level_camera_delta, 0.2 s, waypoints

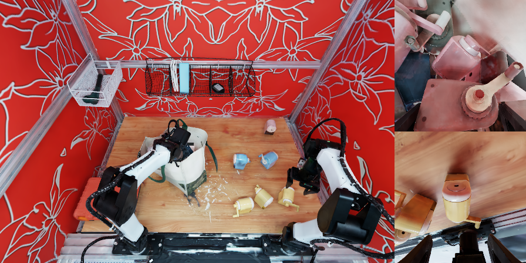R 425 743 321, -7 98 -17, 91 0 -40, 66. L -86 760 497, 2 89 46, 83 -28 49, 91. Camera 880, 0 76 65, 100 0 0

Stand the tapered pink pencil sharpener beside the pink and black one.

R500500500500500500501 L500509500499502500501
